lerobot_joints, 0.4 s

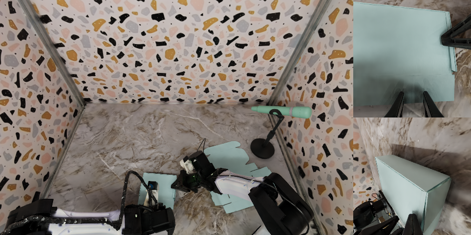R joints 37 95 41 0 -38 53, 224 -6 53, 1 77 -63, -3 -63 -77, 0. L joints -77 82 39 -29 -31 -71, 142 57 51, 57 -16 -80, -7 -99 14, 24. Camera -74 -29 859, 65 2 -76, 2 -100 -1
{"right_j1.pos": 37.5, "right_j2.pos": 95.2, "right_j3.pos": 41.5, "right_j4.pos": 0.4, "right_j5.pos": -37.9, "right_j6.pos": 52.8, "right_grip.pos": 0, "left_j1.pos": -77.3, "left_j2.pos": 81.8, "left_j3.pos": 39.4, "left_j4.pos": -28.7, "left_j5.pos": -31.4, "left_j6.pos": -70.8, "left_grip.pos": 26}

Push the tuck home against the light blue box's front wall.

{"right_j1.pos": 37.6, "right_j2.pos": 95.7, "right_j3.pos": 41.2, "right_j4.pos": -1.3, "right_j5.pos": -37.0, "right_j6.pos": 53.0, "right_grip.pos": 0, "left_j1.pos": -76.5, "left_j2.pos": 83.4, "left_j3.pos": 37.2, "left_j4.pos": -23.2, "left_j5.pos": -31.2, "left_j6.pos": -69.3, "left_grip.pos": 26}
